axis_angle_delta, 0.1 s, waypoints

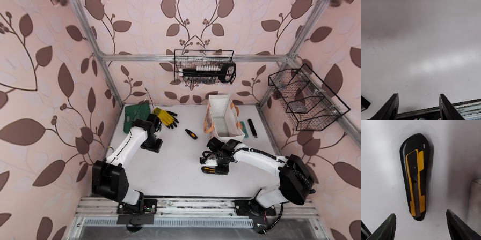R 189 -136 60, 3 0 -100, 99 -12 3, 64. L 263 232 140, 8 -3 -100, -28 -96 0, 53. Camera -127 76 891, 62 1 -78, 1 -100 -1

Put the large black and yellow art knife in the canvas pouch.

right position: -0.3 0.9 -1.6; rotation: -0.57 0.54 0.61 0.9; gripper: 6.3
left position: 0.0 0.0 0.0; rotation: 0.58 0.57 0.59 0.5; gripper: 5.4
